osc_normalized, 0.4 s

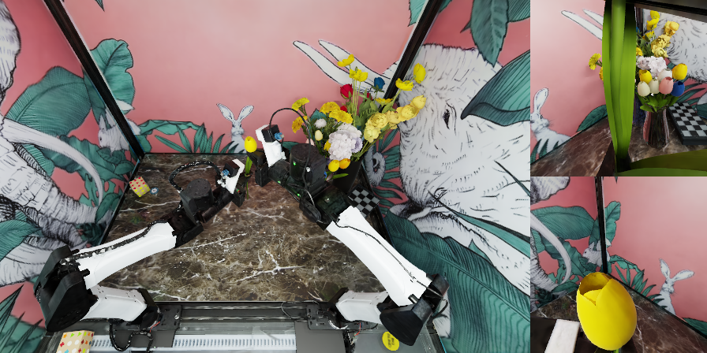R 318 -25 448, 70 71 -10, 71 -70 -5, 4. L 332 -13 341, 75 -66 -1, -66 -74 -14, 3. Camera -118 -53 882, 63 -2 -77, 0 -100 2

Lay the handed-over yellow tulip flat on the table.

[-0.001, -0.002, 0.004, -0.001, -0.010, -0.005, 0.94, 0.000, -0.003, 0.011, -0.011, -0.004, -0.013, 1.00]
